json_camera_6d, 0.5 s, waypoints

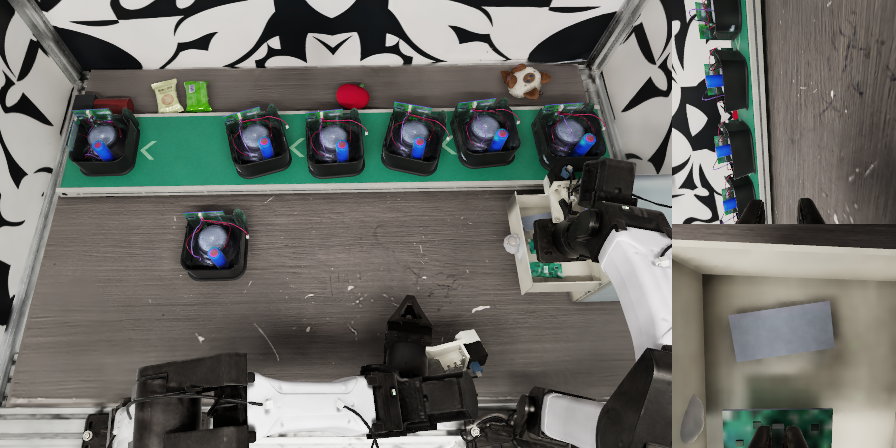R 358 31 837, 4 10 99, 100 -6 -4, 5. L 119 134 802, 16 -66 74, 1 75 67, 16. Camera 881, -2 -41 -91
{"right": {"position": [0.358, 0.031, 0.837], "rotation": [-0.059, -0.993, 0.106, 0.997, -0.063, -0.036], "gripper": 0.005}, "left": {"position": [0.119, 0.134, 0.802], "rotation": [0.986, 0.105, -0.126, 0.006, 0.746, 0.666], "gripper": 0.016}}

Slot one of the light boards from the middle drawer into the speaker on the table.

{"right": {"position": [0.338, 0.015, 0.792], "rotation": [-0.095, -0.988, 0.123, 0.994, -0.100, -0.033], "gripper": 0.001}, "left": {"position": [0.192, 0.100, 0.794], "rotation": [0.952, 0.204, -0.228, 0.047, 0.638, 0.769], "gripper": 0.017}}
